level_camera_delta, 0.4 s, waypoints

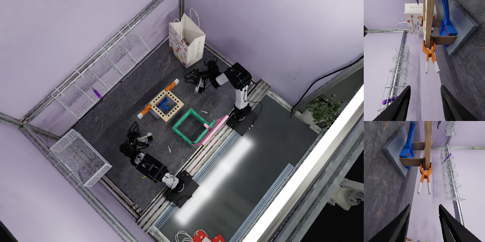R 32 1378 663, -98 8 -19, -8 -100 -1, 51. L -268 1361 353, 13 7 99, -3 100 -7, 53. Camera 1498, 0 96 27, 100 0 0

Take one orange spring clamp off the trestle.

R500500500500500500501 L501517501498502497501
